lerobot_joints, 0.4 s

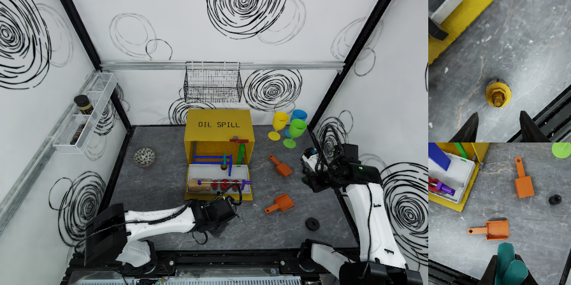R joints -13 64 68 -70 -15 -30, 244 -313 230, 43 16 -89, 36 -93 0, 21. L joints -68 81 48 -39 -8 -24, 131 39 83, 24 -24 -94, -70 -72 0, 47. Camera -119 63 901, 64 -2 -77, -1 -100 1
{"right_j1.pos": -13.2, "right_j2.pos": 63.7, "right_j3.pos": 67.9, "right_j4.pos": -70.3, "right_j5.pos": -14.6, "right_j6.pos": -30.2, "right_grip.pos": 23, "left_j1.pos": -68.2, "left_j2.pos": 81.1, "left_j3.pos": 48.2, "left_j4.pos": -38.7, "left_j5.pos": -8.3, "left_j6.pos": -23.6, "left_grip.pos": 52}

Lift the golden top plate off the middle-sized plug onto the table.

{"right_j1.pos": -13.2, "right_j2.pos": 63.7, "right_j3.pos": 67.9, "right_j4.pos": -70.3, "right_j5.pos": -14.6, "right_j6.pos": -30.2, "right_grip.pos": 10, "left_j1.pos": -67.3, "left_j2.pos": 84.9, "left_j3.pos": 44.9, "left_j4.pos": -30.1, "left_j5.pos": -7.9, "left_j6.pos": -22.1, "left_grip.pos": 52}
